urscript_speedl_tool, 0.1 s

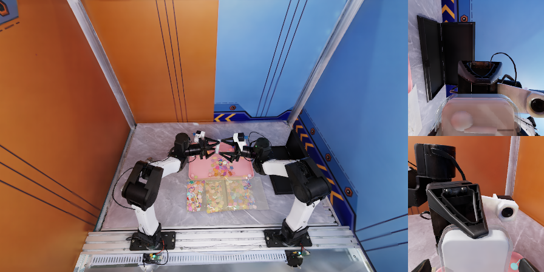R 83 674 510, -97 -5 23, 22 2 97, 77. L 53 675 516, 97 7 22, 6 -100 2, 56. Camera 887, -1 75 66, 100 2 0

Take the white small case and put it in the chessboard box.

speedl(in_tool([0.001, 0.003, 0.029, 0.00, 0.00, 0.00]), a=5) # right
rq_move(34) # right
speedl(in_tool([0.000, 0.000, 0.000, 0.00, 0.00, 0.00]), a=5) # left
rq_move(114) # left
